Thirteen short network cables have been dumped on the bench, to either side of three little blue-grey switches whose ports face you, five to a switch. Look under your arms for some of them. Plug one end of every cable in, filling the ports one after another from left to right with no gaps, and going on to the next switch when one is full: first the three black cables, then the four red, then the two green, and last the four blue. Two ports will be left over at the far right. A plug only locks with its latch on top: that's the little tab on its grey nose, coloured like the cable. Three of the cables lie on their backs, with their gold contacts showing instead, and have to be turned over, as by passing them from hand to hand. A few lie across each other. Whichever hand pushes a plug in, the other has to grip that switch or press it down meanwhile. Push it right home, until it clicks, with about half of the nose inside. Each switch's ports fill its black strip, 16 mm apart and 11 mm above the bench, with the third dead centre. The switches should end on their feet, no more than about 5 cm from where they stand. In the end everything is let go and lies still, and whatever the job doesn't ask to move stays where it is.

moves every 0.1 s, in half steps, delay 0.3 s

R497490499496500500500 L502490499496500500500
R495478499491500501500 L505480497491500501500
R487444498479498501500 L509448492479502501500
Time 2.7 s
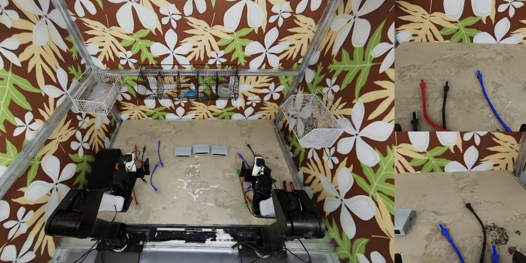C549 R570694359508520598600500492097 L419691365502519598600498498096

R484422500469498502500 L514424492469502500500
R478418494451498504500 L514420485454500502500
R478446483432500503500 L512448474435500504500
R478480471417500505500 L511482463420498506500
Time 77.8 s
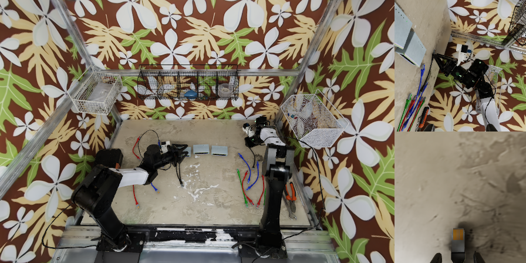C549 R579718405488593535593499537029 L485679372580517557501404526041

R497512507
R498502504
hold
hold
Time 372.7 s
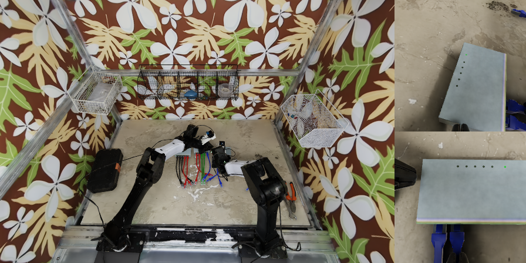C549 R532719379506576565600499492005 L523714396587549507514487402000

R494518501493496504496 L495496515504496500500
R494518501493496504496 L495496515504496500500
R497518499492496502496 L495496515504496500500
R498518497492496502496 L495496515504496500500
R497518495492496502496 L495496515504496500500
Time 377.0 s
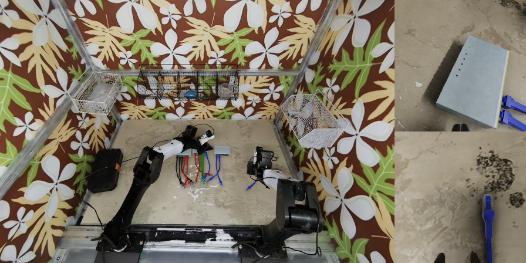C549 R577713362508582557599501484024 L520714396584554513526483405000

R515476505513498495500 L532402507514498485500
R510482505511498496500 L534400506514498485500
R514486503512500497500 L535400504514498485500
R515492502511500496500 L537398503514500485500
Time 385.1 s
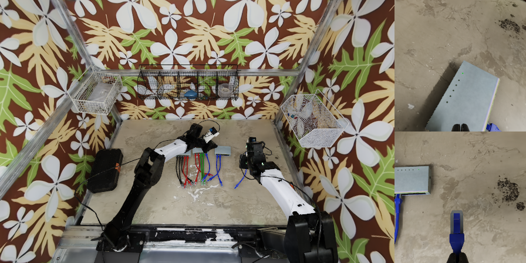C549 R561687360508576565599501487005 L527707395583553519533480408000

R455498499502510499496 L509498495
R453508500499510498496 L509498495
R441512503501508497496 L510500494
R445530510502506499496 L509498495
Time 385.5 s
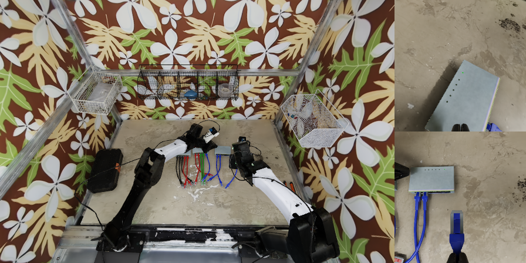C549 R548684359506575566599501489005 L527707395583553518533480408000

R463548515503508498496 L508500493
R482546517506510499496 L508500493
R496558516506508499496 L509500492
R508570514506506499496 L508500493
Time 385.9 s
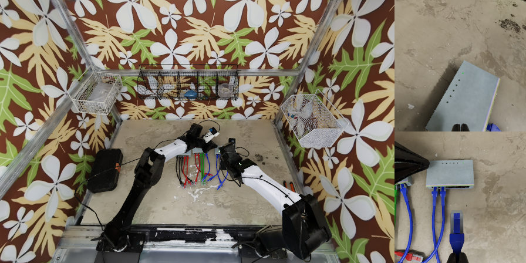C549 R537689360507576565599500489005 L527707395583553519533480408000

R514574515503506498496 L508500493
R516580519 L506500494
R513578525 L502500496
R514572524
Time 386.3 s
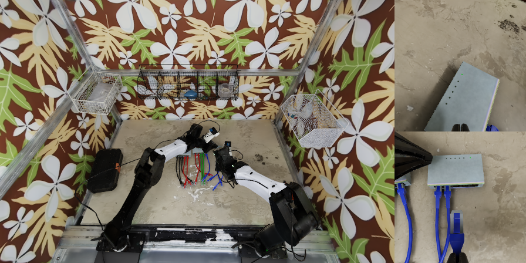C549 R534699362508575565599500488005 L528707395583552518533480408000

R515562528503502501496
R513546530
R511536531500498500496
R508522521
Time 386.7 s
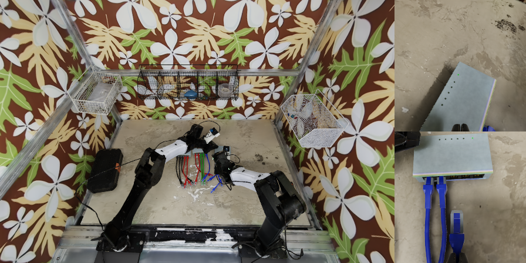C549 R535712365509576564599500486005 L528707394584552517532480407000

R505510525498496501496
R505500527
R505498527498498501496
R506502517
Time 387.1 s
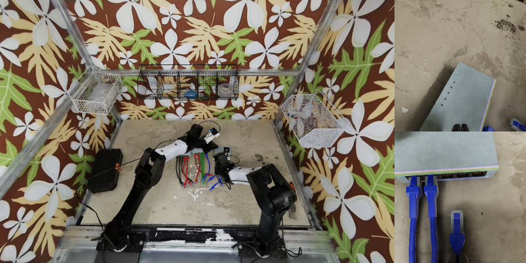C549 R536719368510577563599500485005 L528707394584552517531480407000

R507504512495496496496
R508506505493496497496
R508508502493494497496
R508508498493494497496
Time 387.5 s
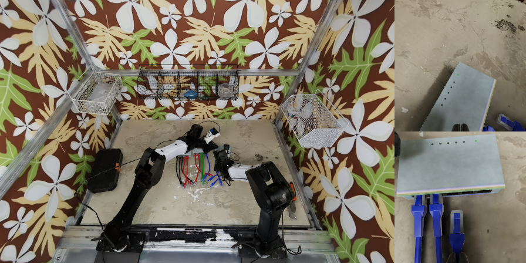C549 R536718373508576565599502485005 L528707394584552517531480407000

R508508498494494494496
R506508499494494494496
R504508500495492496496
R504508500495492496496
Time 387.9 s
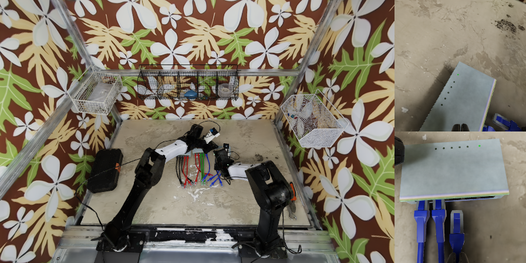C549 R535718374507576564599502486005 L528707394584552517531480407000

R504508500495492496496
R505506501495492496496
R505504501496494498496
R507504503498494497496
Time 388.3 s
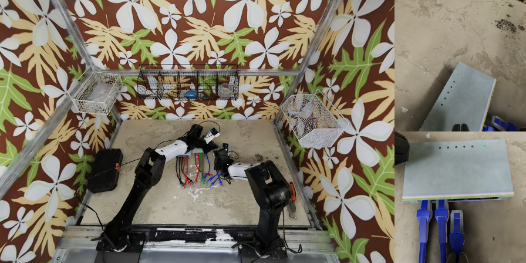C549 R535718374506577564599502488005 L528707394584552517531480407000

R507504503
R508504505
R508502505
R505500504
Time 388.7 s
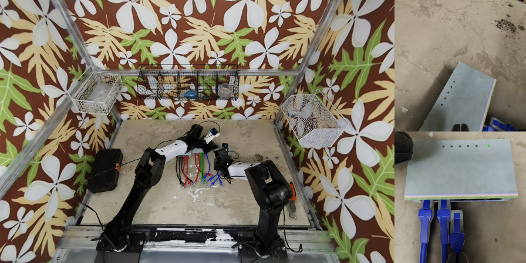C549 R534719374505577564600501490005 L528707394584552517531480407000

R504500502
R504502502
R505502501
R504502500
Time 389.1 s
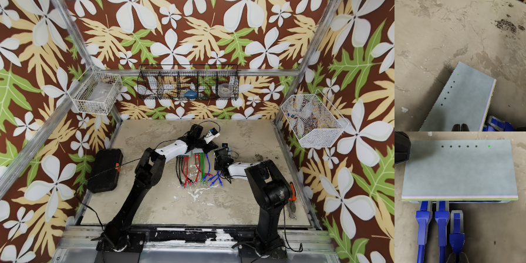C549 R535719375505577564600501491005 L528707394584552517531480407000

hold
hold
hold
R500500500 L505500501
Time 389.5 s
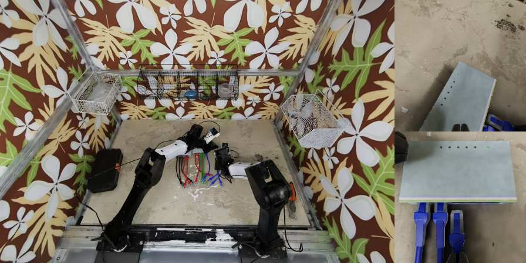C549 R535719375505577563600500492005 L528707394584552517531480407000

R501500502 L508504502
L516510504499500498500
L523514507
R502500503 L527516507
R500498504 L525514503
L523512500
L523510503
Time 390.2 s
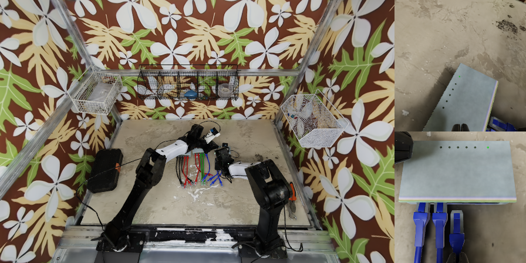C549 R535719375505577563600500492005 L529708395584551517531480407000

L522512506
R502502499 L519516505
L514518501495498503500
R501502502 L512516500493496504500
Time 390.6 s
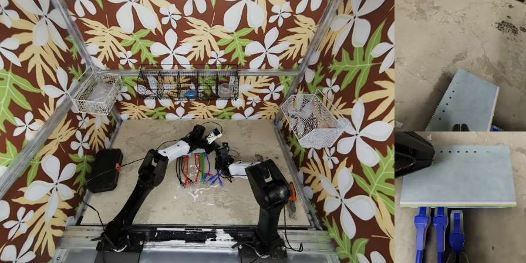C549 R535719376505577564600500492005 L532709395585550517530481406000

L507512500495496503500
L507510500495496503500
L505510501495496503500
L505510501495496503500
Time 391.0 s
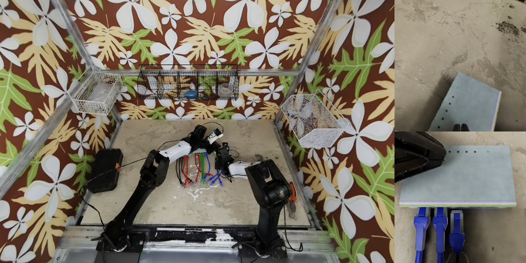C549 R535719376505577564600500492005 L534710395585550516529481406000

L504510500
L502508499
L500506500
hold
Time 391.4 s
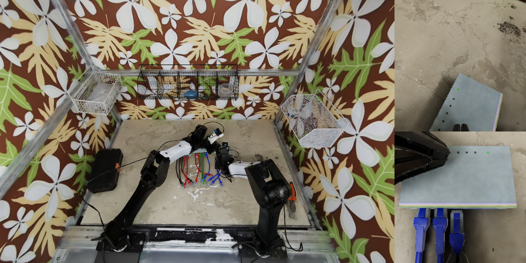C549 R535719376505577563600500492005 L534710396584551517530480407000

hold
L501496502
hold
hold
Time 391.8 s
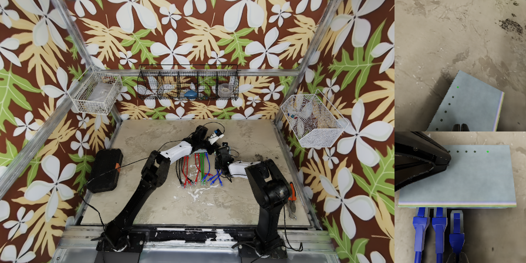C549 R536719376505577563600500492005 L534712395584552517532479407000

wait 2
L500510500
L500518500
R501500502 L496532498497500502500
L492542495494500506500
R502500503 L490542492492498507500
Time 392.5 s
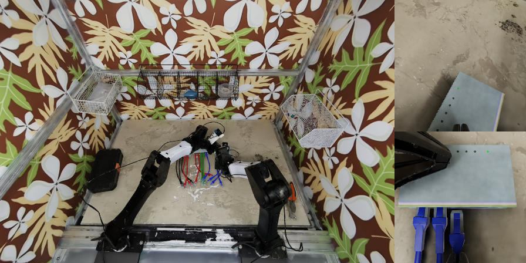C549 R536719376505577563600500492005 L535712395584552517532479407000

L487552489489498509500
R499500503 L487552489489498509500
R499500503 L487552489489498509500
L487552489489498509500
R499500503 L487552489490498511500
L487550489489498509500
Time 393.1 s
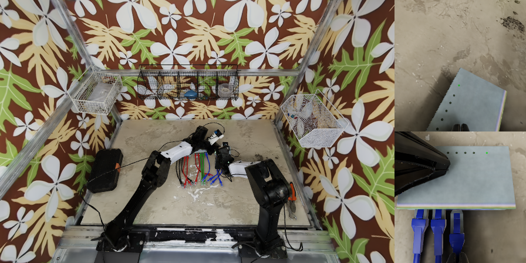C549 R536719376505577563600500492005 L534713395583553516532479408000

L487550489489498509500
R501500502 L487550489489498509500
L487552489490498511500
R502500503 L482568485485498514500
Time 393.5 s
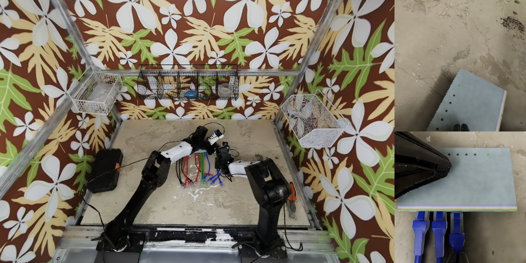C549 R536719377505577563600500492005 L534713395584552516531478408000

R503500505 L478584483482496517500
R502500508 L480584482482496517500
R505500509 L478584483481496519500
R503498510 L478584483482496520500
R504496511 L480584482482496520500
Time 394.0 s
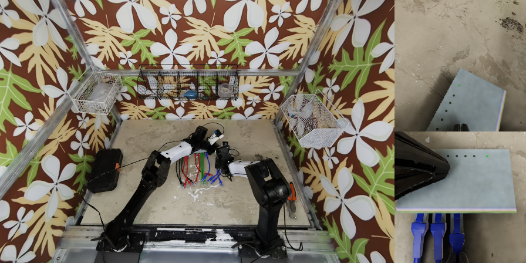C549 R536719377505577563600500492005 L534713395584552516531478407000

R503490517505502501496 L478584483484494519500
R503482521510504501496 L478584483484494519500
R502476527513504502496 L478584483484494519500
R502472531515506502496 L478584483484494519500
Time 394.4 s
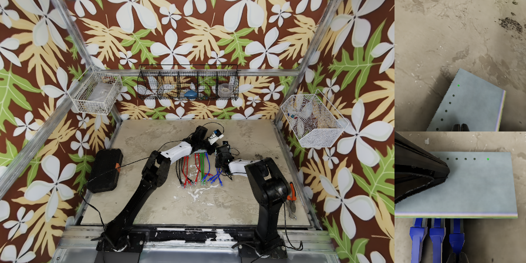C549 R536719378505578563600500493005 L534713395584552515530477407000

R502472531515506502496 L478584483484494519500
R500472528515504502496 L480584482484494519500
R502472527515504502496 L478584483484494519500
R502472527515504502496 L478584483484494519500
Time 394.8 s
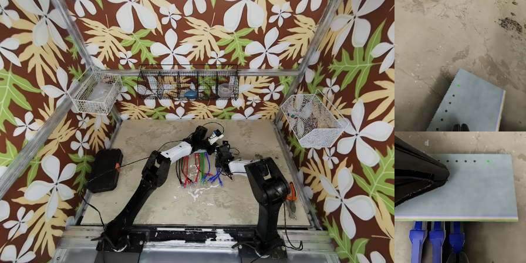C549 R536719379505578563600500492005 L534713395584552515530477407000

R500476523513504502496 L482570485487496517500
R498480520511504503496 L485560486490496515500
R498484515510502501496 L487550489491496512500
R498486513507502500496 L489544490493496511500
R497488511507502500496 L490538492495496510500
R496490509 L490534492496496509500
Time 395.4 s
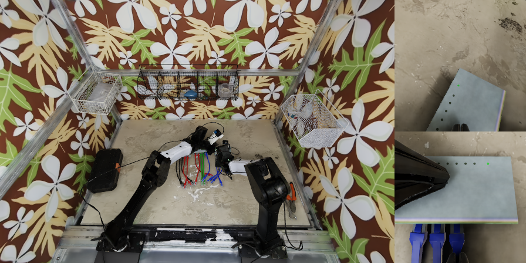C549 R536719379504578563600500492005 L534713395584551515530477407000

R495492508504502500496 L493528492496498509500
R494494506 L494522494498496508500
R496496505503500501496 L495518496498496508500
R498496504 L495518496498496508500
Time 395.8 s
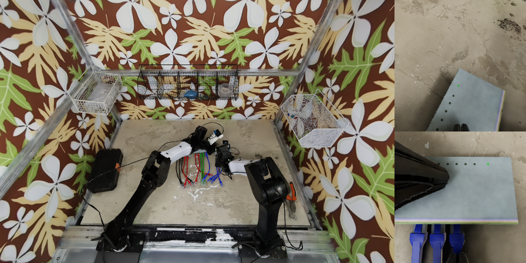C549 R536719379504578563600501492005 L534713395585551515530477407000

R498496504 L495518496498496508500
R495496503 L495518496498496508500
R495496503 L495518496498496508500
R497496502 L495518496498496508500
R498496504 L495518496498496508500
R498496504 L495518496498496508500
R499496503 L495518496498496508500
R499496503 L495518496498496508500
R499496503 L495518496498496508500
R499496503 L495518496498496508500
R499496503 L495518496498496508500
R499496503 L495518496498496508500
R499496503 L495518496498496508500
R503500501500502500496 L495518496498496508500
R506502499 L495518496498496508500
R506502499499502498514 L495512496500498507500
R505502497499502498508 L493508497501498506500
R503500498499502498505 L493486500505498501500
R504506491 L492464502510498497500
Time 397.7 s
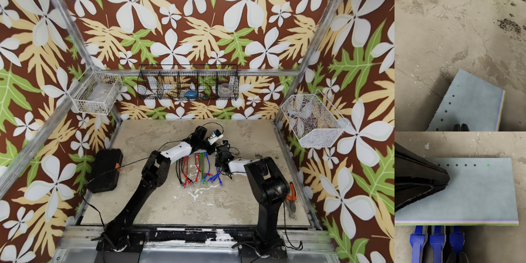C549 R536719380505577563600500492005 L534713395585550515530477407000

R503496486492500498500 L495442503515498493500
R504482484492500498500 L496420505515500491500
R503456475490498499500 L496414505514500492500
R503432466490498499500 L499406505514500492500
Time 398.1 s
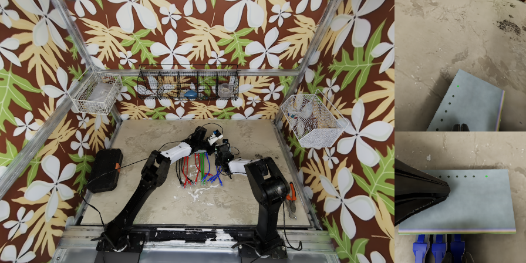C549 R536717382505575566600501491013 L534713395586549516529479407000

R501436467490498499500 L500406504514502492500
R501434460490496499500 L500396504514502492500
R503442447486494497500 L500384504515502491500
R504444437484494496500 L502376503515502491500
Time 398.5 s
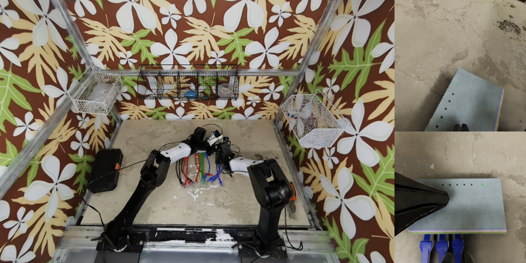C549 R536713382505575566600501491013 L534713395586548517530480407000

R505436430485490495500 L497372499515496491500
R504434425486486497500 L493368497515492491500
R506450424485484495500 L492366498517490490500
R505466427483482494540 L478362494518480491500
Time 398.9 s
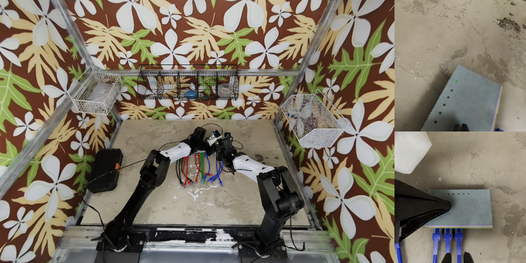C549 R536698379504573568600502492013 L533713394585550516531478407000

R503482428481482495540 L467360487517470494500
R501502439480484493540 L479360496520476490540
R499510452481488495540 L501358513526484485540
R499520459484490496536 L492364514524478486540
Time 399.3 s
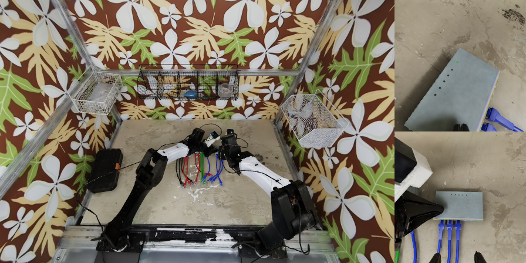C549 R537686373501571570600502496041 L527713390580557520539477411000

R498520462484492496517 L466374497518466491540
R497518464485492498500 L449366484516458495540
R498518466485492498500 L471356501522466489531
R499516471487494498500 L466362506520464490515
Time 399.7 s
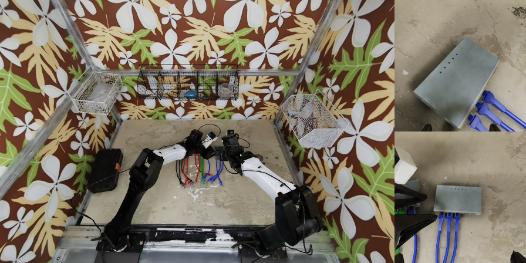C549 R537684371500572569600501499095 L522711387574561528550478416056

R500514477489496497500 L459374501517458494506
R501512483492498498500 L442382486512452497500
R503512489 L440376482513450499500
R504508495 L437374484513448499500
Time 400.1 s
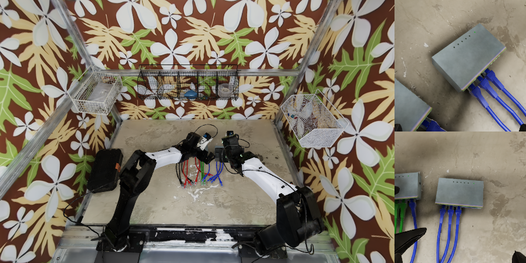C549 R537685368499575566600501501096 L514707383564566540565481427095

R502504499 L430382484513446499500
L425394480510444501500
L421402477508444502500
L423404476507444503500
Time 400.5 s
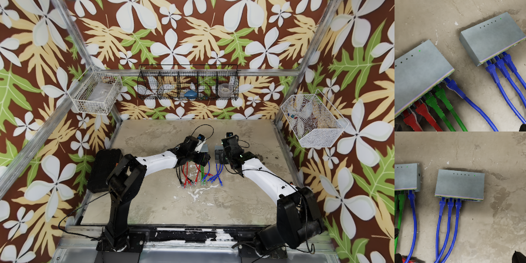C549 R537687366498577563600500502096 L504702377547572551582486444095

L423408476507446503500
L428412478508450502500
L437418480509458499500
L448422482511464498500
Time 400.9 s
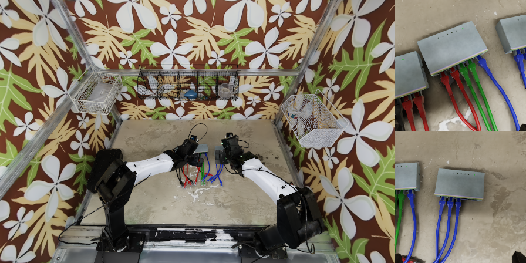C549 R537687366499577563600500502096 L492698372527576559594493467095

L457424486510470497500
L466424490511474496500
L474422495512480493500
L480416498515482491500
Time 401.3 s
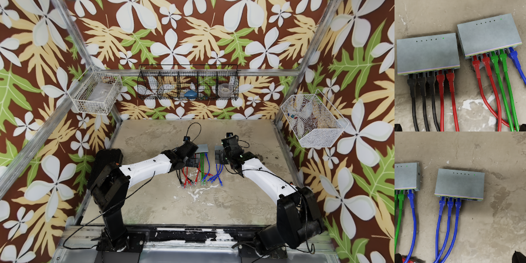C549 R537687366499577563600500502096 L483696368509579560599499486095

L488412503519486489500
L490410503519486489500
L491410505518488487500
L491412505518488487500
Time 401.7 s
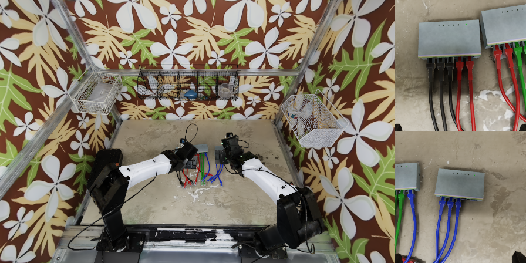C549 R537687366498577563600500502096 L478697365500582558600504495095

L499410510520492486500
L503410512521494485500
L508410514521496485500
L511410514520496483500
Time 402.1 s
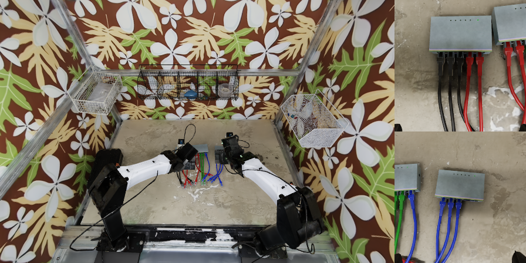C549 R537686366498577564600500502096 L476697364495582557600506500095

L511410514520498483500
L512412516520498483500
L510420513520498486500
L505442509514498489500
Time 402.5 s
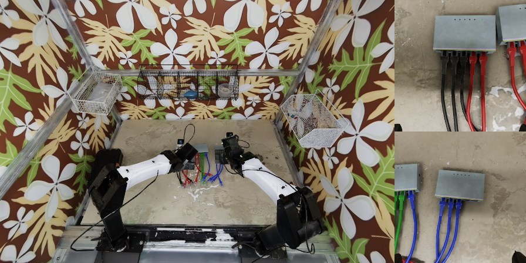C549 R537686366498577564600500502096 L475697363494582557600507501095

L502472503509500495500
L501496502
L501506502
L501506502
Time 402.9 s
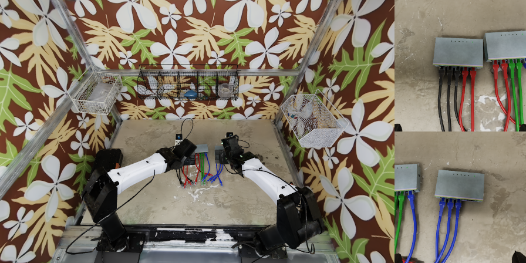C549 R537686366499577564600500502096 L476686365499577564600500502095

L501508502
L500508500
L499508498
L499510498
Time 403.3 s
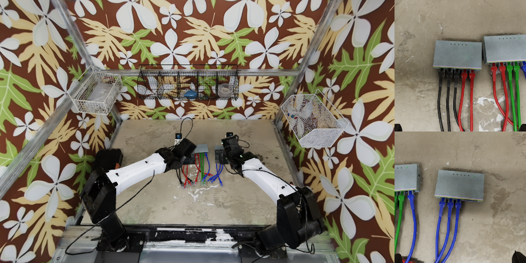C549 R537686366499577564600500502096 L477685366499576565600499502095

L498510497
L498510497
L499506498
hold
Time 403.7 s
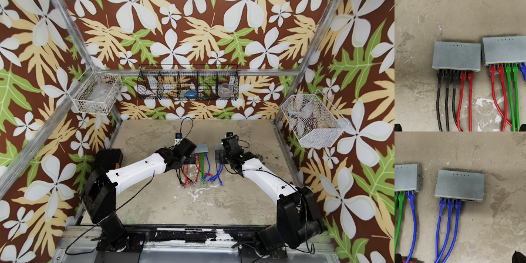C549 R537686366499577564600500502096 L477685366500576565600498502095

hold
hold
hold
hold
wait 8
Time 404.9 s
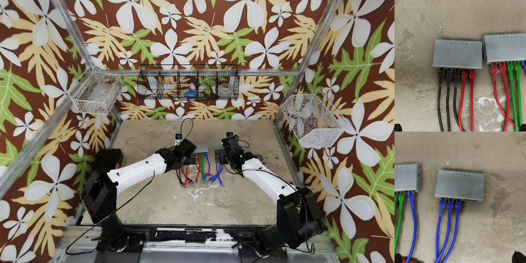C549 R537686366499577564600500502096 L477686366499576565600499502095

done
